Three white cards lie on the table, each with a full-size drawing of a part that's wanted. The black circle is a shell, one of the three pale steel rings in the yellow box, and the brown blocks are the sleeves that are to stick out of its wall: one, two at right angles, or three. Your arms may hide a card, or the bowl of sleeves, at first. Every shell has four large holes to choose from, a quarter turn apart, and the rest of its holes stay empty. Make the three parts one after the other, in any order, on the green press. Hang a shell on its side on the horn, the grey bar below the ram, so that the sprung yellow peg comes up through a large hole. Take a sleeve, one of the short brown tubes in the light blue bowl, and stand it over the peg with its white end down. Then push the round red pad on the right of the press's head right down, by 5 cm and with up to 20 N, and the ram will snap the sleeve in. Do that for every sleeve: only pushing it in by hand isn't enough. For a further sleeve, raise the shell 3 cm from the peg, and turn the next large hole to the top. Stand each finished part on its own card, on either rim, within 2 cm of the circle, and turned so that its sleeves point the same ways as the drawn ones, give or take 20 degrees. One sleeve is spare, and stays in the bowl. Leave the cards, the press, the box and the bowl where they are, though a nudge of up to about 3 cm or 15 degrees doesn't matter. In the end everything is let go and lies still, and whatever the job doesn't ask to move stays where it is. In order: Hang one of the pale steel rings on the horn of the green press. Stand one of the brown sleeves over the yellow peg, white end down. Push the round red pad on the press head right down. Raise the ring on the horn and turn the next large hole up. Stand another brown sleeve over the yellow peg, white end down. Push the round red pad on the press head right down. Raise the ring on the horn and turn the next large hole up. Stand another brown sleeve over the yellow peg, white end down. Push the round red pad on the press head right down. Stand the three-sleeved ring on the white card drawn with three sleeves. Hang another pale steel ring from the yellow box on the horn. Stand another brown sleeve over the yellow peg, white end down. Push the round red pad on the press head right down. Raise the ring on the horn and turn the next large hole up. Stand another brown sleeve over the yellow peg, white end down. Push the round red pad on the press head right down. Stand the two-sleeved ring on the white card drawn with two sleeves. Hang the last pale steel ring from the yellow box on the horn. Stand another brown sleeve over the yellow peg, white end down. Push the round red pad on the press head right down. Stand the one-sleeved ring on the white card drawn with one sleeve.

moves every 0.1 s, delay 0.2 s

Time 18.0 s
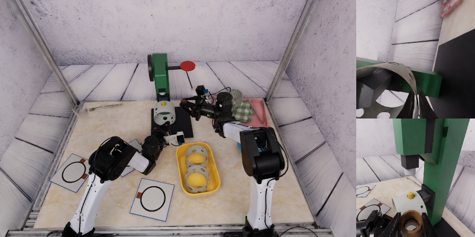C549 R502663407409501541541501591027 L482699406536496593522598496008

R461507519 L500505500
R463515520 L496511484496500502500
R468520520497502499490 L493514468494500503500
R476518519497502499490 L491509467496500502500
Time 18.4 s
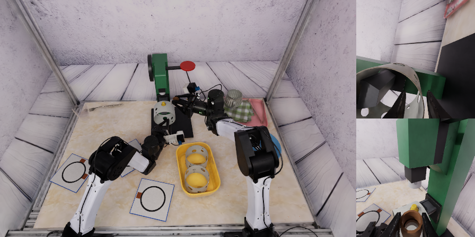C549 R492660409408500539539499592027 L482698405536493593523597498027

R480514518 L493490475501500499500
R483512517 L498486487502500498500
R483512515 L499485493503500498500
R486513513499500499490 L499485496503499498500
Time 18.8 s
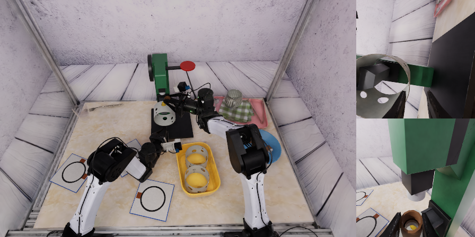C549 R483662412408501540540500592027 L479703397537499593520598494028

R488515512 L499487496
R492516511 L500488496
R494516510500500500490 L500490496
R496520508 L500491497
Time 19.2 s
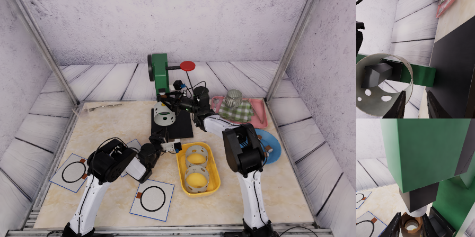C549 R480661414408501540540500592027 L479702397536497593521598495028

R496523507 L500495498
R497520507
R497518506 L500502499
R498516505 L500502499
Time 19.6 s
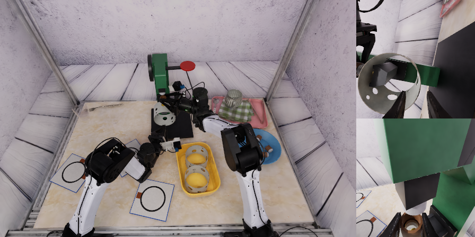C549 R479664415408501539539500592027 L479699397535495593522597497028

R498516505
R498516505
R498517505
R498515504
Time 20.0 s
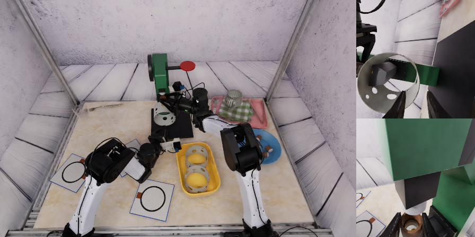C549 R479664415408500539539499592027 L479699396535495593522598497028

R499508503
hold
R499498501
hold
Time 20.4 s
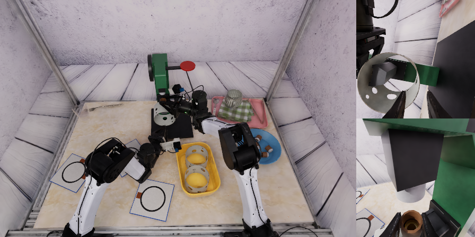C549 R479668416408501539539500592027 L479699396535495593522598497028

hold
hold
R499499501500501500522
R499500501500501500522
R499499501500500500517
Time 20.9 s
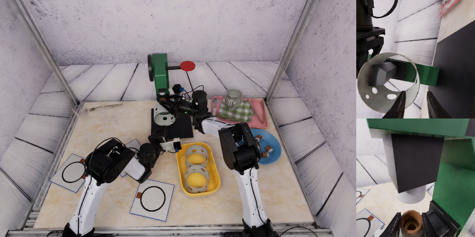C549 R479668416408501539539500592029 L479699396535495593522598497028

R501498501
R502498501
hold
hold
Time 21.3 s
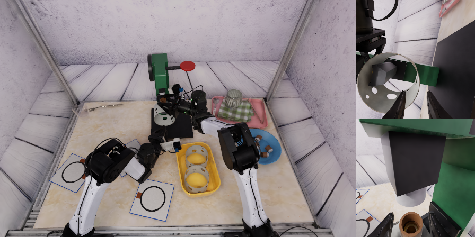C549 R478668416408500540540499592047 L479699396535495593522598497028

hold
R513484492502499500500 L491492496496494488500
R525467485505498501500 L480485492493488475500
R539462478503500501500 L474480488491480459510
R548455475503503501500 L471480487490474448510
R549448471500509499460 L476485491489472442506
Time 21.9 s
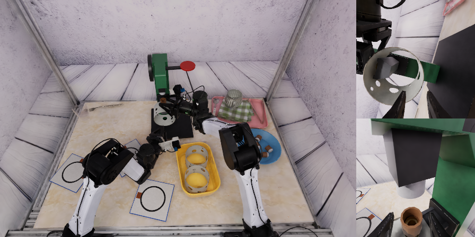C549 R481668415408501540540500592047 L476696394529495596533594495030

R547449469497514498460 L479489494489471439500
R541446470494517497479 L481494497489472442500
R537444474494519496500 L484495499490473444500
R529434484495520497500 L485497501491478454500
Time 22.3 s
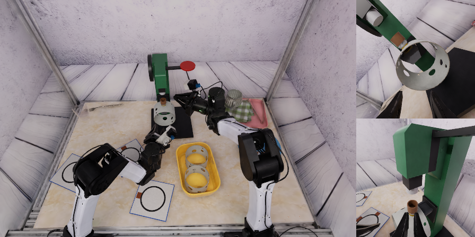C549 R496652406412501548548501588005 L474688390504497600578563499037

R523429491496520497500 L489500503492483463500
R515441514495519496500 L490512510492489478500
R509456530493517496500 L492520517492493489500
R509475544493514496500 L490517518494495495500
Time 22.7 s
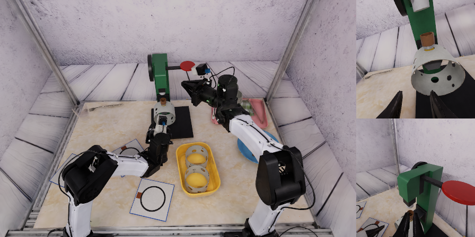C549 R504627402422501562562501578004 L473682391486508599597522512037

R510494555492512496500 L488512517496496498500
R510512557492508496500 L492514512497497500500
R512514554495504497500 L497515508497499502500
R513511541500501498500 L500514507497500502500
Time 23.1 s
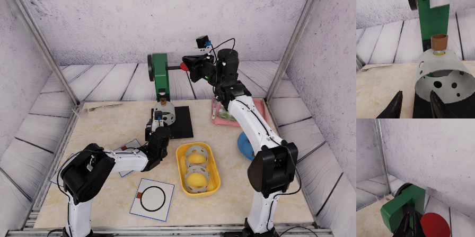C549 R505611414430500571571500570004 L470681394482512598598514517037

R510507530504498499500 L501514506497500502500
R501518509503489498500 L501514506497500502500
R494525494503482498500 L500514506497499502500
R492534482503470497500 L500512505497499502500
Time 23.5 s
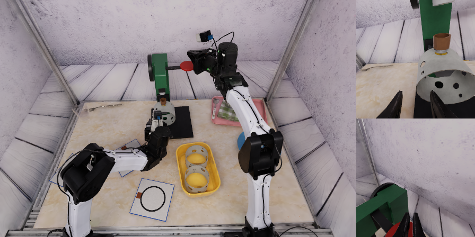C549 R510616430432502573573501568004 L470682395481512598598514517037

R492542476503461497500 L499507504
R496539476505458498500 L499502502
R497546478502458498500
R494558487492467497500
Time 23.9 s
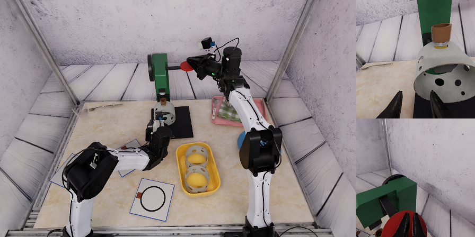C549 R509622428419501558558499581004 L470685396481514597597516517037

R491570494482475496500
R492586503472487495500
R494600511465495494500
R495607513462499494500
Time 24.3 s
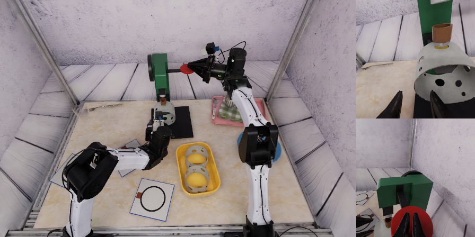C549 R509627425404498528528490595004 L470685396480514597597516517037

R495615514459500493500
R495617514460501493500
R495619514459502493500
R495617514460503493500
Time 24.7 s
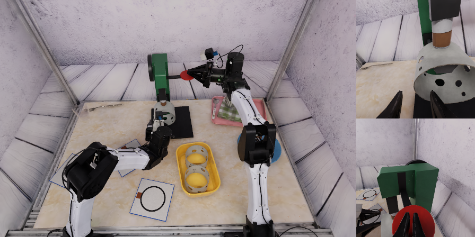C549 R509635425403502524524499597004 L470685396480514597597516517037

R495616514461504492500
R495616515461504492500
R496616514461504492500
R495616514461504492500
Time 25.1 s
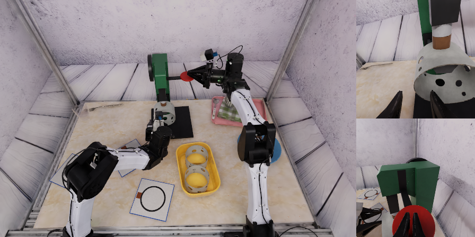C549 R509636425403502523523500597004 L470685396480514597597516517037

R495616514460504492500
R495616515460504493500
R495616515460504493500
R495616515460504493500
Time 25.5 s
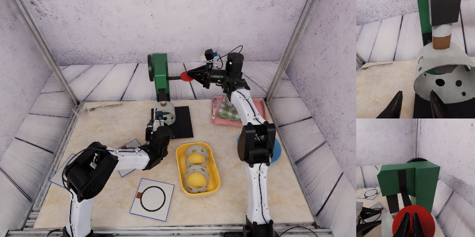C549 R509636425403502523523499597004 L470685396480514597597516517037

R495615514460504493500
R495580511472504495500
R496545507483503497500
R496520503492503498500
R497498499499502500500
R498482502502509501500
R500467504505516502500
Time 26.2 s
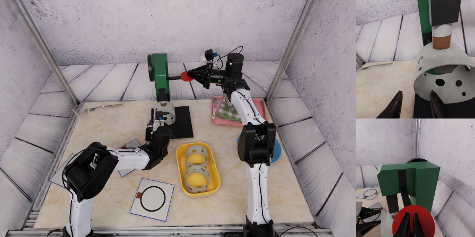C549 R509636425403502523523498597004 L470685396480514597597516517037

R503456510501531503500 L499501505500501500500
R507448513499543504500 L499502509500502500500
R508445509497546504500 L498502512500503499500
R510446505497544503500 L498501514501504499500
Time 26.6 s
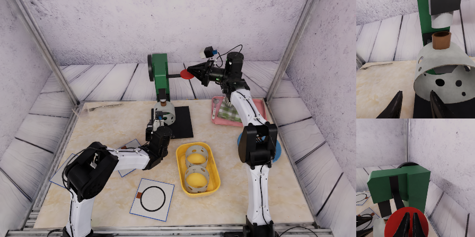C549 R509631428408501539539497592004 L470685397480514597597516517037

R521456492496533501500 L499500514501504499500
R532468482494523499500 L500499514501504500500
R546493463489513492500 L500498512501503500500
R555510449486506486500 L499496511
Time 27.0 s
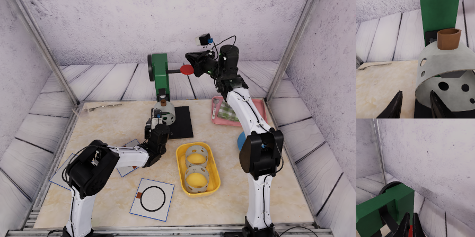C549 R508615426427499568568498573004 L469687400481515597597516517037

R564527444482504482500 L500496507
R566535444481504480500 L501496505
R563541448479504478500 L502497502
R561546451477504476500 L502497502
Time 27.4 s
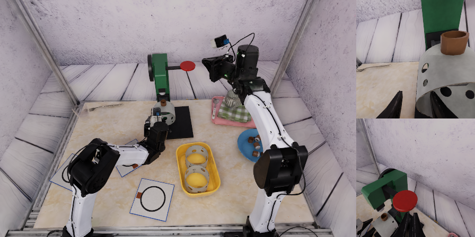C549 R526616413436516575576500565004 L468687403482515597598515516037

R563561460473504474500 L502498502
R566571466469506472500 L502498502
R567570467469506471533 L502498502
R566572468468506471533 L501498501
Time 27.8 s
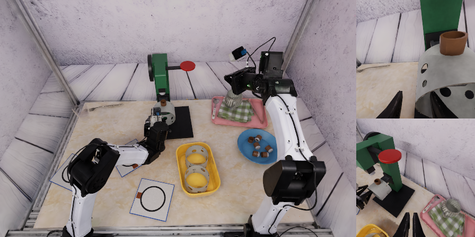C549 R547627402449545573581497559004 L468687403482515597598515515037

R565571468469506472517
R564565468471506472500
R562565469471505473500
R561568471472505474500
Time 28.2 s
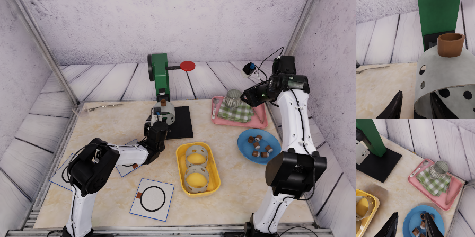C549 R568646396471575559585493552035 L469686404484514598598515514037

R560568477475505476500
R560568482478505477500
R556569485480505479500
R554570487482505480500
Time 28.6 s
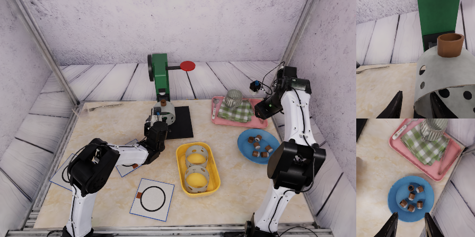C549 R586665390494592539587486548035 L469686404484514598598515514037

R545571489484504483500
R538570491485503486500
R526562492489502490500
R517555492492500494500
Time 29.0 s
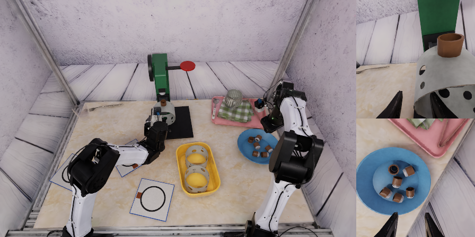C549 R601687386511597520587481546035 L469686404484514598598515514037

R508541487493499498500
R503530484493499500500
R501518486494499500500
R500512487494499500500
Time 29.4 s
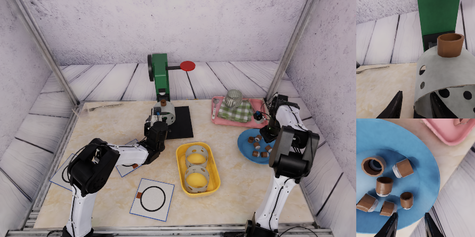C549 R605704385516598512587480546035 L469686404484514598598515514037

R499509488495499500500
R499508488495499501500
R498508487495499501500
R498508487495499501500
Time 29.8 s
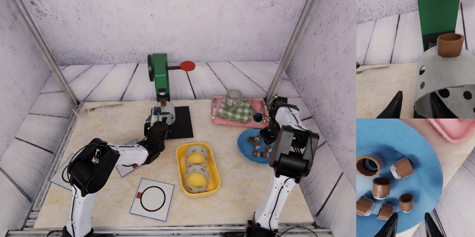C549 R606705385517598511587480546035 L469686404484514598598515514037

R498506488495499501500
R499503492496499500500
R500501495
R500500496
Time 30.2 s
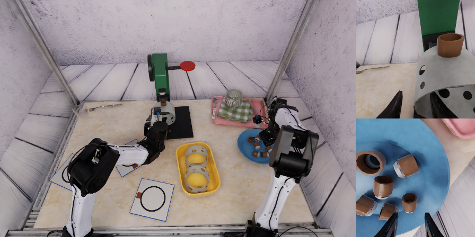C549 R605707383516598509587482547035 L469686404484514598598515514037

R500500497
hold
hold
hold
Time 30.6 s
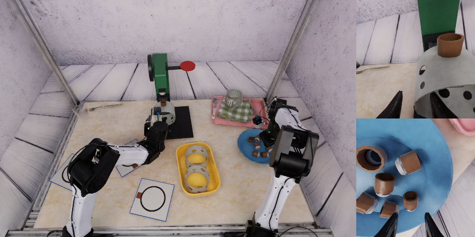C549 R605707382516598507586482547035 L469686404484514598598515514037

hold
hold
R497506499497500508500 L499500500500500499463
R494512496492500515500 L499500500500500499463
R499518499491501516500 L499500500500500500485
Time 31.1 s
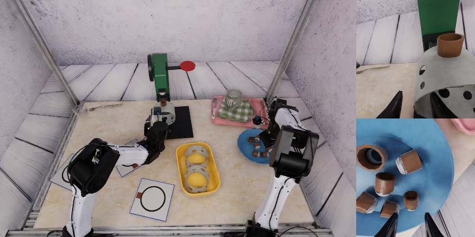C549 R605707381516599507586483548035 L469686404484514598598515514026

R503520501492501513500
R500519502497500509500
R497517505501499505500
R495512504503499503500 L498480497502498498496
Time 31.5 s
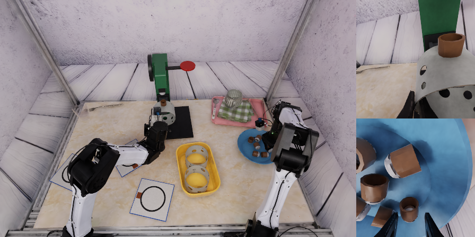C549 R608714381506600498588496546035 L468686403483514598598515515004

R494511503503499502500 L496459493504496497496
R495507503502499502500 L496453492504496497496
R496503505502500502500 L497448491505496497496
R496500506503500502500 L497452492506496496496
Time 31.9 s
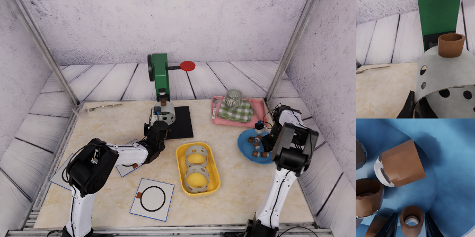C549 R608719380503600497589499546035 L468684403483515597598516514004

R496500505502500502500 L498456494507496495496
R496500505502500502500 L500461496508498494496
R496500505 L501464496508499494496
R496500505 L502466496508499493496
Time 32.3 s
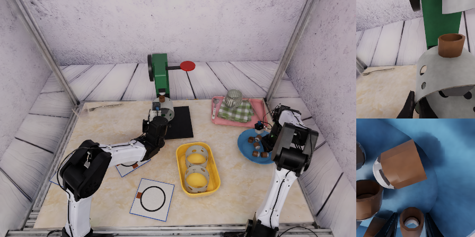C549 R608719380503600497589499546035 L467678402480516597597518517004

R498500504 L502467497508499493496
R499500503 L502467497509499493496
R500500502 L503466497509499493497
R500499502 L503486500505500496496
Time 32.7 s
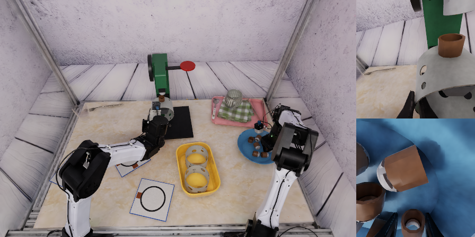C549 R607719381501600498589500546035 L467678402479516596597519517004

L503510504500502499496
L503520504497502501496
L504520504497502501496
L506520503498503501496
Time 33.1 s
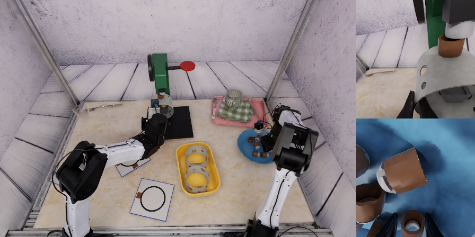C549 R607719381501600499589500546035 L467673402479514597597516519004

L505520503498503501496
L505519503498503501497
L505519503498503501496
L504519502497502502496
L502516501497501502496
L500511500497500502497
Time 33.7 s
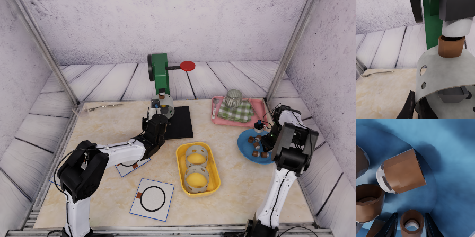C549 R607719381501600499589500546035 L468674402481513597597515517004

L499505499
L499503498
L499503499
L499503499
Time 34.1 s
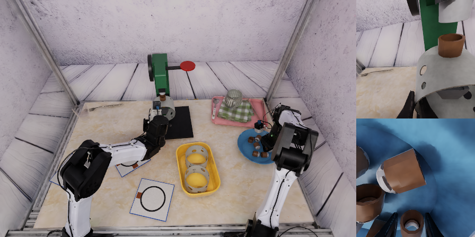C549 R607719381501600499589500546035 L468677403481515597597516516004

L499502499
L499502499
L499502499
hold
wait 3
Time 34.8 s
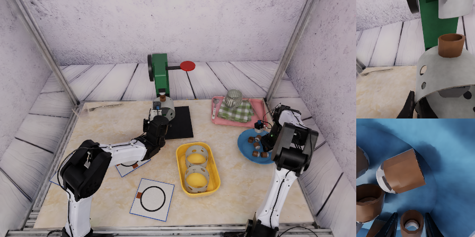C549 R607719381501600499589500546035 L468678403481516597597517516004

hold
R500500500500499500475 L501501501505501485497
R500500500500499500475 L502502503509503470497
R500500500500499500485 L505506505512504455497
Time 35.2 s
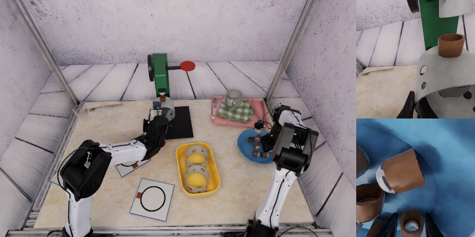C549 R607719381501600499589500546031 L468678402481516597597516516004

R500501500500500500485 L507507508514505445497
R500501500500500500485 L508507510515504439497
L510510510515504437497
R499478501502500500490 L515510508514504436497
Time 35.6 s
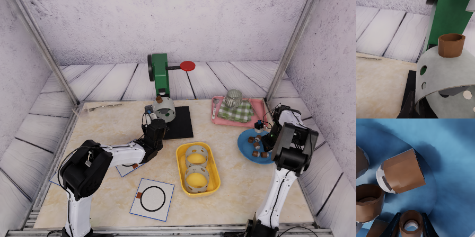C549 R607719381501600499589500546027 L469682402488516598597479515004

R499454502504500500490 L518508506513504435497
R494440507513501503490 L522500506513504436497
R488431511523503505490 L525494506513504438497
R466421513534502511490 L524495505510503447497
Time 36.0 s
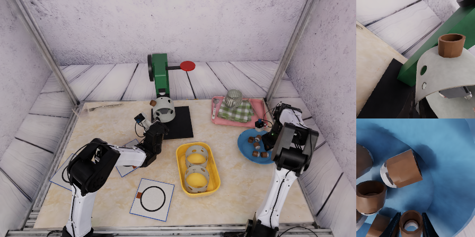C549 R607715382501600500589499546027 L473688403496514599569429513004

R448417518542502516490 L521497504508503455497
R434421521546498521490 L517496504506503469497
R425426525548495525490 L512493506505502479497
R421434524547490529490 L509489506505502487497
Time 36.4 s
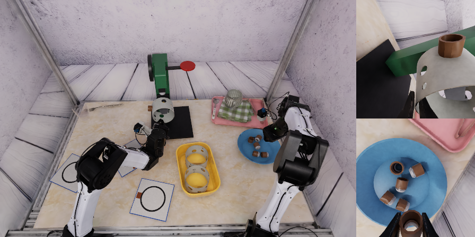C549 R598695383494596527590494543027 L477692403501512599529405511004

R421436522545487531490 L507487507505502491497
R421437521543483532490 L506490506507502493497
R419435518542479532490 L506493507508502494497
R419445517537477531490 L506500506507502496497
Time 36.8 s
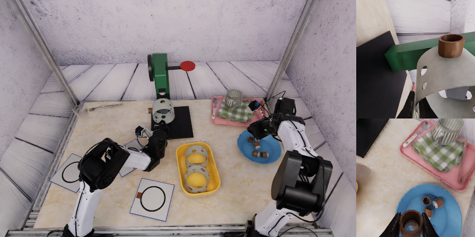C549 R576681386469574560588498548027 L478693403502511599517402511004

R421454516532475530490 L506504506505502497497
R421455514529474528490 L505506505503502498497
R421457512527474526490 L504511505501502500497
R420455511525474523490 L503506505
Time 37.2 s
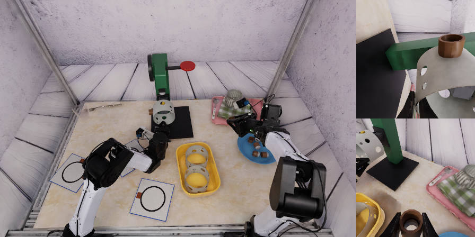C549 R552674392440543567576506565027 L479696403503509600514401508004

R419450511525474521490 L503502504
R422454513523476517490 L502502504
R426457514522479514490 L502502504
R438465514518486510490 L502502504
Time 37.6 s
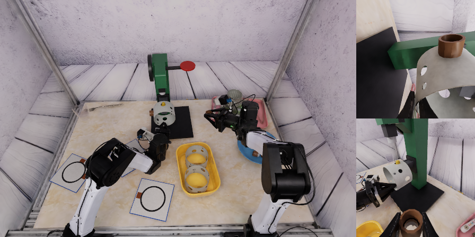C549 R530671397420520556558510581027 L479697404504508600514401507004

R449473514513492507490 L502502504
R467481509509496505490 L501501503
R480486505506499503490 L500501502
R492488502505501502490
